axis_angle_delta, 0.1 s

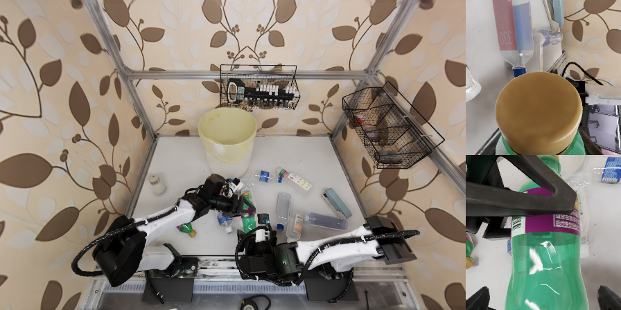R 100 -6 152, 77 31 -56, 19 -94 -27, 92. L 171 2 168, -7 -89 -44, -16 -43 89, 57. Camera -132 56 891, 63 1 -78, 0 -100 -1

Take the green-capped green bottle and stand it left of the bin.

right position: -1.3 -1.6 0.6; rotation: -1.00 0.01 0.04 4.2; gripper: 9.3
left position: -0.2 0.2 0.2; rotation: -0.54 -0.03 -0.84 0.7; gripper: 4.9
